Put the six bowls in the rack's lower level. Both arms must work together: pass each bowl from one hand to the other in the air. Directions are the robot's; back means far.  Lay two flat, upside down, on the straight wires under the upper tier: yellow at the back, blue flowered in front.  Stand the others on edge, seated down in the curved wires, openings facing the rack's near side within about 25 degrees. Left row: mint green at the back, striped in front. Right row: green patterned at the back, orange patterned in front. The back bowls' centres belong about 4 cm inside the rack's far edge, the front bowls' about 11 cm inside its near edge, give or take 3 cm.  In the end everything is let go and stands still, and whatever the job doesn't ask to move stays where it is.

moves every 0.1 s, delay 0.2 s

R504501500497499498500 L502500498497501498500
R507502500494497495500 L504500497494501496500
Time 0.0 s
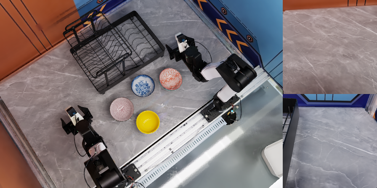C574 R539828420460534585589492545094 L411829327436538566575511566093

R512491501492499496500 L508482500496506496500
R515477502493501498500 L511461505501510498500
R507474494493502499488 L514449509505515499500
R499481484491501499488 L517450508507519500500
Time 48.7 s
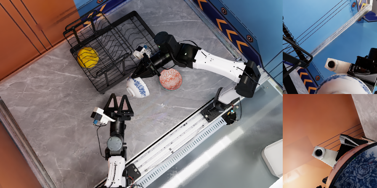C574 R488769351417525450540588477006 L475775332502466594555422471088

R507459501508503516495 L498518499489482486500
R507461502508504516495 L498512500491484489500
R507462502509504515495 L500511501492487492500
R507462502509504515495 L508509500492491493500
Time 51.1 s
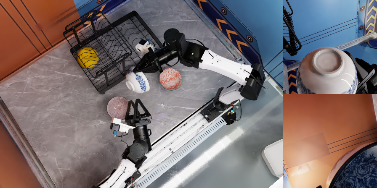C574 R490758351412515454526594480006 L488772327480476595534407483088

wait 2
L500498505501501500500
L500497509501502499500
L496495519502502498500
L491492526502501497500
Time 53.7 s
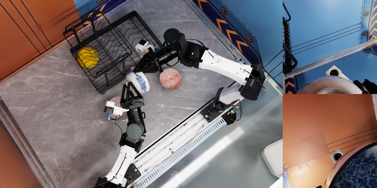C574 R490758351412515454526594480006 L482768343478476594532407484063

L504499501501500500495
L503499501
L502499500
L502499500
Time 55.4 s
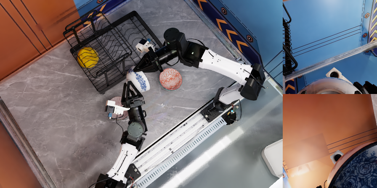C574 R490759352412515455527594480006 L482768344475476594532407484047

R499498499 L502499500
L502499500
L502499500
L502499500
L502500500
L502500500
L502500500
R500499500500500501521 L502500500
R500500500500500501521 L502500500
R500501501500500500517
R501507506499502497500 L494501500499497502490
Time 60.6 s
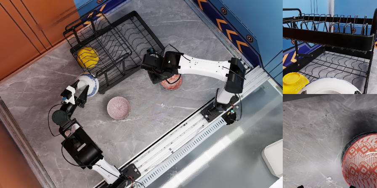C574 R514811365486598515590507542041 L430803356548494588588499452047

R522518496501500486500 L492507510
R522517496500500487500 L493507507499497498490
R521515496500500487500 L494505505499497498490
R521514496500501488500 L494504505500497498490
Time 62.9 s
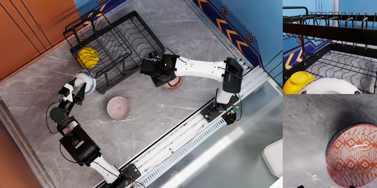C574 R520816364499599516590494543041 L427804359546494589589500454047

R499528503498499503500 L520496527506505497490
R502533503 L524498530506507497490
R500531503498499502500 L525498530506507498490
R497528502499498502500 L521501524505505498490
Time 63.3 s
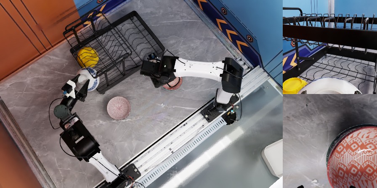C574 R520822365498599516591495542041 L432805364550490586586499450047

R496526501499498502500 L518503520504504499490
R498523500498498501500 L514505514504503500490
R500518499 L511506512505501502490
R499511499498499500473 L508509509504500503490
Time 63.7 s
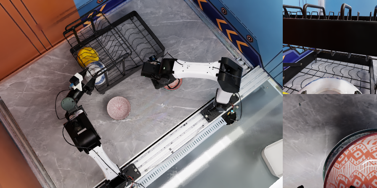C574 R520830365498599515591495542041 L440808372557487581582497443047

R500507499498499500473 L506512507504499503490
R501506499498499500485 L505515507503499504490
R501504499 L505517507503498505490
R501504498 L503510506503498505490
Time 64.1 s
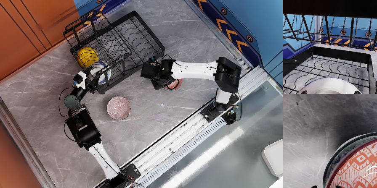C574 R520833366498599515590495542015 L443814375558488580580495441047

R501504498 L503510506501499505490
R502504498 L502511506499499505490
R502503499 L501513506497499504490
L501514506495499505490
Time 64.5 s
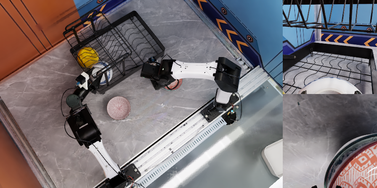C574 R520833365498599514590496543015 L444818376558490581581498441047

L502513505494499505490
L502509504495500505490
R500499500500500500485 L503504503495500505490
R500499500500500500485 L503500503495501506490
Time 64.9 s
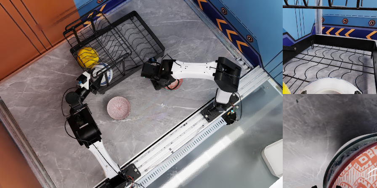C574 R520834365498599513590496543015 L444823377558496581581497442047

L504500503494501506490
L504500503494501506490
L503498502495501505490
L503496501496501504490
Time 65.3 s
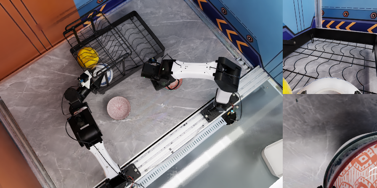C574 R520834365498599513590496543004 L445825378558502581581498442047

L502495501498501503490
L502494500
L502494500
L502494499
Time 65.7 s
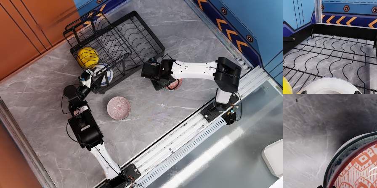C574 R520834365498599513590496543004 L445825378558506581581499442047

L502494499
L502494499
L502494500
L502494500
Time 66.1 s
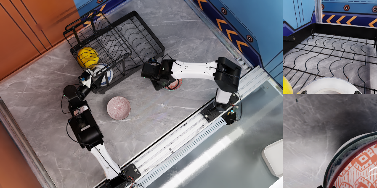C574 R520834365498599513590496543004 L445825378558507581581499442047

L502494500
L501493500
L501493500
L501493500
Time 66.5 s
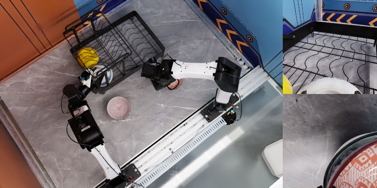C574 R520834365498599513590496543004 L445826378558509581581498442047

L501494500
L501495500
L501496500
L501497500
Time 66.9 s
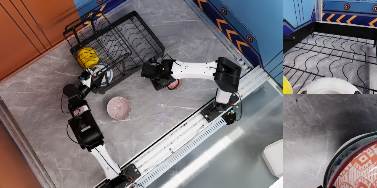C574 R520834365498599513590496543004 L445825378558509581581498442047

L501497500
L500497500
L500498501
hold
hold
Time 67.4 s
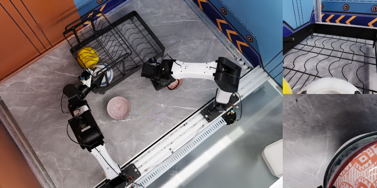C574 R520834365498599513590496543004 L445824378559508581581499441047

hold
hold
hold
R503495499500500498497 L500501500499499499518
R507490498500500497497 L500501500499499499518
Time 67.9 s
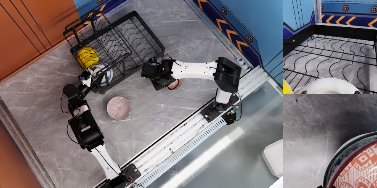C574 R520834365498599513590496543004 L445824378559507581581500441047

R508477498500500496497 L500502500499499499515
R509466498500500496497 L499506499497499499500
R508456498500500496497 L497507494497500498500
R509453497501500496497 L495507489497501498500
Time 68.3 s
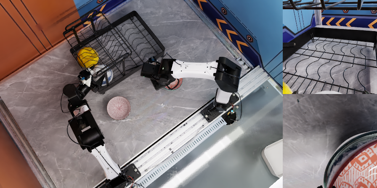C574 R520831365499599513590496543004 L445822379559506581581503441064

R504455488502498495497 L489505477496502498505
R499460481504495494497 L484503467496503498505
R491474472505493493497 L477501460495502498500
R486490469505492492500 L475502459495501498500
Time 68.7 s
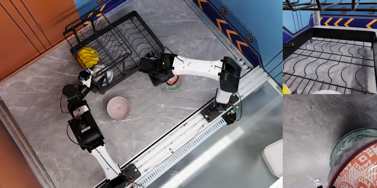C574 R517817365497599514589497545003 L445821376560506580580502440067

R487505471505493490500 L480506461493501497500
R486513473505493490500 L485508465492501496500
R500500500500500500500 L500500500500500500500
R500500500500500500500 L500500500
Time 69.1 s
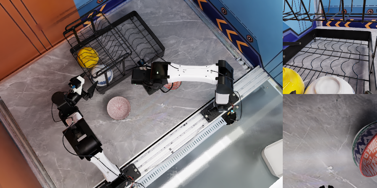C574 R509812354497599517583493555000 L436816366559506580580504441068

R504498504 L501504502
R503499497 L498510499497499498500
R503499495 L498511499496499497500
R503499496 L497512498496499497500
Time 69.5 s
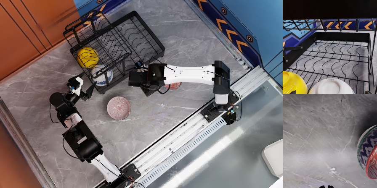C574 R508813354498599517583492555000 L436812366559505580580508440068

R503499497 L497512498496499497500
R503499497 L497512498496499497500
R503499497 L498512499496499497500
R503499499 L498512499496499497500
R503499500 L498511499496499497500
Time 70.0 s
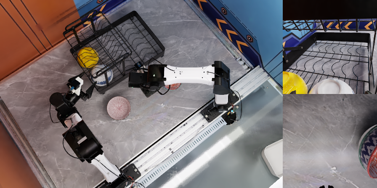C574 R508813353498599517583492555000 L436812366559505580580508440068

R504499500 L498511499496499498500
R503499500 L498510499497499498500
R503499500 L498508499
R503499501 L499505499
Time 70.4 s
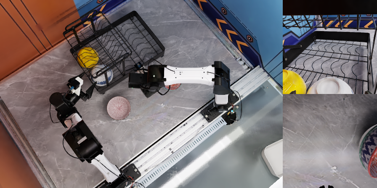C574 R508813353498599517583492556000 L436813366559506580580506440068

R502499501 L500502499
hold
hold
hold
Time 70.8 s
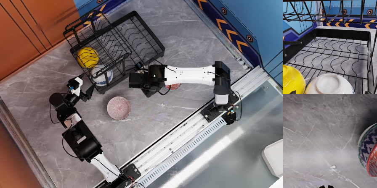C574 R508813353498599517583492556000 L435815365559506581581504441068

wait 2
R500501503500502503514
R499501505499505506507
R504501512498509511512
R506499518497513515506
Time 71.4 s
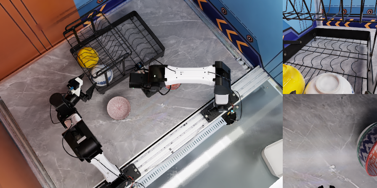C574 R509813353498598517583492556006 L435815365559507581581503441068

R511500523496516518518
R510499522495516518513
R502500514495512516507
R498501511496509513511
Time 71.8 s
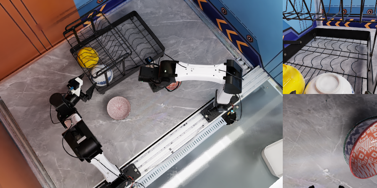C574 R517814359491598517589500545024 L435815365559507581581503441068

R496502508496508511511
R498503508496507510506
R498501508497507509500
R496500506497505509500
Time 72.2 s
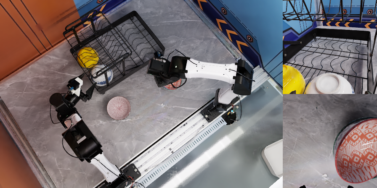C574 R521814363484597516593509536037 L435815365559506581581504441068

R496500505498505508505
R497501504498504507505
R497501504498504506500
R497500504498504506500
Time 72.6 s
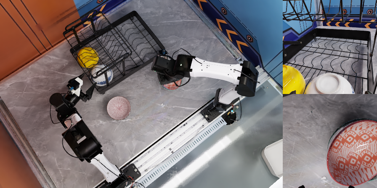C574 R523815365481597517594513531041 L435815365559506581581504441068

R494500503498503505500
R492500502498502505500
R491500501498501504500
R491500501498501504500
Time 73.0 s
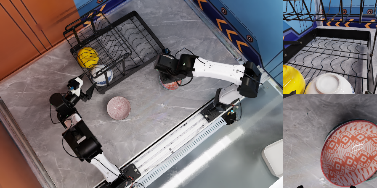C574 R525815366480596517595515529042 L435815365559506581581504441068

R491500501498501504500
R491500501498501504500
R492500501498501504500
R494501500
R496501500
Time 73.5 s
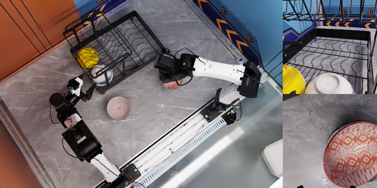C574 R524814366478596516594517528042 L435815365559506581581504441068

R498502500
hold
hold
R501502500
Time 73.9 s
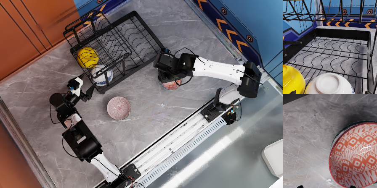C574 R523814366475596515594520527042 L435815365559506581581504441068

R501502500
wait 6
R497503502501500501500
R494507504502499502500
R493517507502499503500
R492524509502499503500
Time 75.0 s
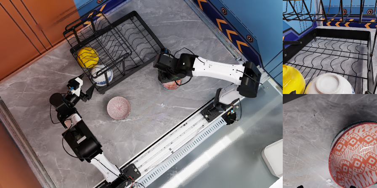C574 R523815366476596515594520527042 L435815365559506581581504441068

R493518509502499503500
R491516507502499503500
R489512506502498503500
R491513505502498502500
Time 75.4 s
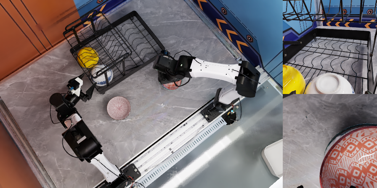C574 R523823368476596515595519526042 L435815365559506581581504441068

R492513505
R492510504
R492508504
R493507503
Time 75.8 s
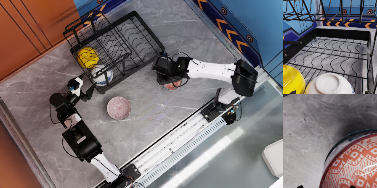C574 R521828368476596515595519526042 L435815365559506581581504441068

R494506503501498501500
R495506502
R495506501501498499500
R496504501
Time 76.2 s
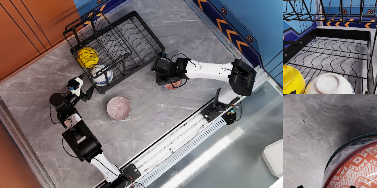C574 R520831369476596515595520526042 L435815365559506581581504441068

R497502501501498500472
R497499501501498501472
R497498501501498501485
R497498500
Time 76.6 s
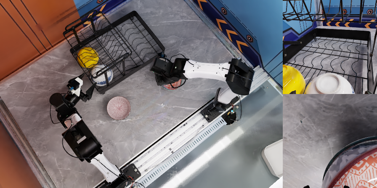C574 R520833369477596515595519526015 L435815365559506581581504441068

R498498500
R498498500
R498498500501499501486
R498498500501499501486
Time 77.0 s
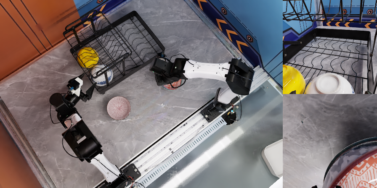C574 R520833369477596515595519526015 L435815365559506581581504441068

R500499500501500500495
hold
hold
hold
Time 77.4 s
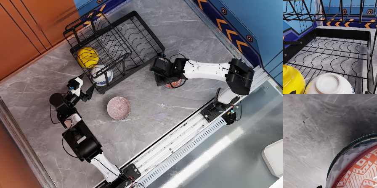C574 R520833369476596515594519527005 L435815365559506581581504441068

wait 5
R504495500500500498496 L501503499498500501500
R507491499499500497496 L502507497496499501500
R508478498499500496496 L504508493493499502491
R507465497499500497496 L506508489491498503490
R503452497 L508508485489498505486
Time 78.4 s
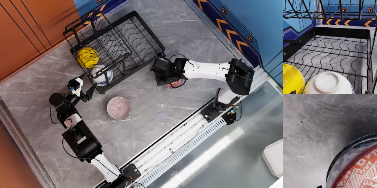C574 R521833369478596515595517527005 L436816365559508580581504441067

R501447497501501499496 L510510482488498505492
R498452487501500496496 L511513479486498506488
R494460476502499493496 L512516477484498505492
R491477465502496490496 L512517477484498505488
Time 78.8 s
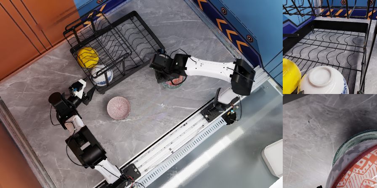C574 R520821369479596516595516527005 L438815361557517581581505442051

R489493462501496488496 L511516478484499505492
R491502464501496488496 L511516479485499504495
R492508466502496488496 L511515480484500505494
R492510467503496489496 L511512480484500505494
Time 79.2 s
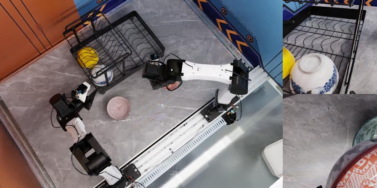C574 R514813358484597517593510534005 L440817355553530579582504443037

R492512467503496489496 L511510480484500506500
R493514466503495488496 L511507480483500507500
R496515466503494486496 L511504481483500508500
R498515468503494486496 L512502483483501508500
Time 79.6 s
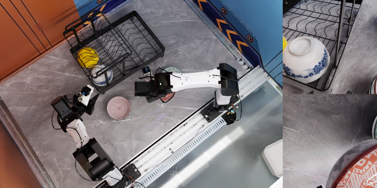C574 R509819344493598519590499543005 L442820348549546574583501445032

R499516468503494486496 L512499486485502508500
R499516468504494487496 L512497488486502508500
R499516469504494487496 L512497489487502508500
R499519472504494489496 L511495493490502506500
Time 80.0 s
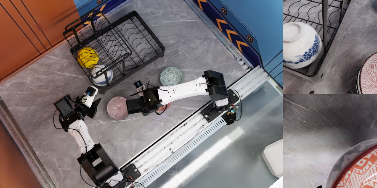C574 R505825334500598520586490550005 L445819344545558568583500445032

R501520479503496490496 L509494496493502504500
R503518485503497492496 L507495499495502503500
R503512491503498494496 L506495500497502502500
R504511495502499495496 L505495501
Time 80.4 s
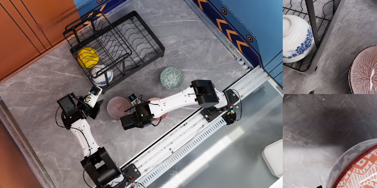C574 R503832324506597522581482556005 L447818342542566562582501443032

R504510498502500496496 L504494502
R505511500502500496496 L504494503
R507512501502500495496 L504494503
R509511502502500494496 L503495503
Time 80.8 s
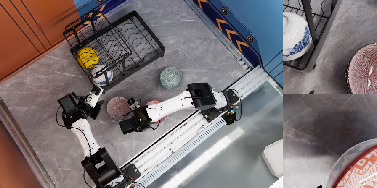C574 R502836321506597523580482557005 L447818341541568561582501443032

R512512503503500493496 L502498501
R513513503503500493496
R514513504503500492496
R514512503503500492496
